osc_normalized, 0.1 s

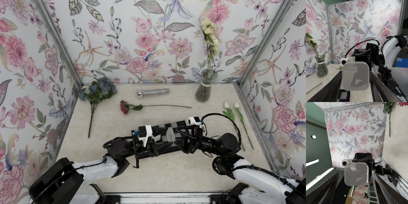R 199 -40 274, 25 95 16, -4 18 -98, 77. L 191 -5 279, 19 -94 27, -98 -20 0, 59. Camera -123 48 880, 63 1 -78, 0 -100 -1

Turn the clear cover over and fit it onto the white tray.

[-0.017, -0.073, -0.011, 0.000, 0.000, 0.000, -0.65, 0.013, 0.019, -0.023, 0.047, 0.019, -0.004, -0.15]
